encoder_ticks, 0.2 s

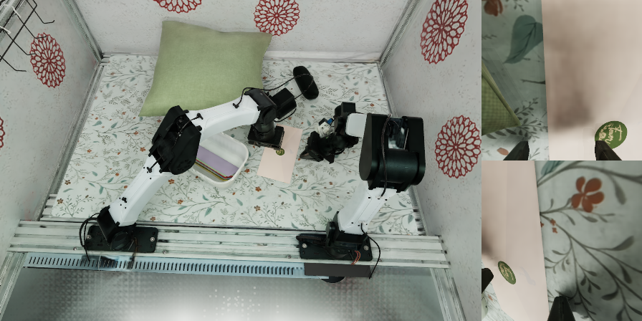R joints -5 101 51 -36 -34 12, 294 -235 13, 11 54 -83, -23 -80 -55, 0. L joints -52 144 126 -62 1 -37, 323 -115 22, 10 -16 -98, -27 -95 13, 51. Camera -191 -43 839, 49 2 -87, 4 -100 0
1994,3197,2623,1634,1665,2184,0,1456,3685,3479,1345,2064,1622,51

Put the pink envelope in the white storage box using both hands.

2004,3202,2621,1648,1666,2183,0,1449,3702,3488,1357,2066,1608,50
